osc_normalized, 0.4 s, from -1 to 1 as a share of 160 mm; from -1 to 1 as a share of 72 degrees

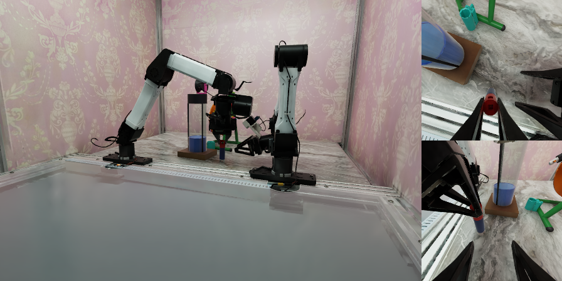R 149 -123 57, -5 96 -27, 100 6 1, 60. L 114 -64 90, 48 15 -86, 27 -96 -2, 21. Camera -796 -343 273, 92 33 -19, 34 -94 0

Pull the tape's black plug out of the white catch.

[0.000, 0.000, 0.000, 0.000, 0.000, 0.000, -0.23, 0.004, -0.001, 0.033, -0.004, -0.005, 0.004, -0.07]
